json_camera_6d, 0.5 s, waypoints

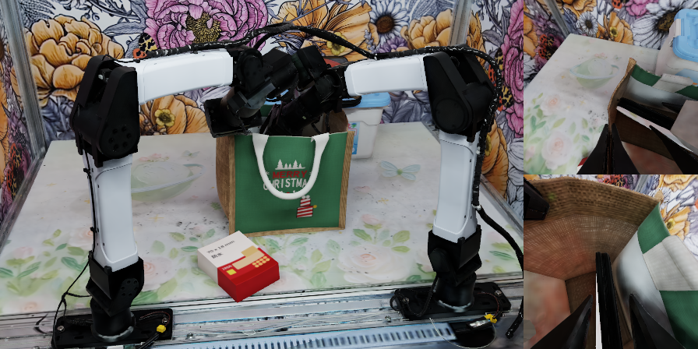R 3 -76 1199, -68 44 58, 17 -68 71, 48. L -80 -95 1120, -32 24 92, 91 -19 37, 6. Camera 717, 0 -86 -50
{"right": {"position": [0.003, -0.076, 1.199], "rotation": [-0.713, -0.585, -0.387, 0.171, -0.680, 0.713], "gripper": 0.048}, "left": {"position": [-0.080, -0.095, 1.120], "rotation": [-0.262, -0.953, 0.154, 0.909, -0.190, 0.371], "gripper": 0.006}}

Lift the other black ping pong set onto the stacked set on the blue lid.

{"right": {"position": [-0.004, -0.078, 1.186], "rotation": [-0.674, -0.610, -0.417, 0.142, -0.661, 0.737], "gripper": 0.048}, "left": {"position": [-0.080, -0.095, 1.120], "rotation": [-0.258, -0.954, 0.153, 0.912, -0.188, 0.363], "gripper": 0.000}}
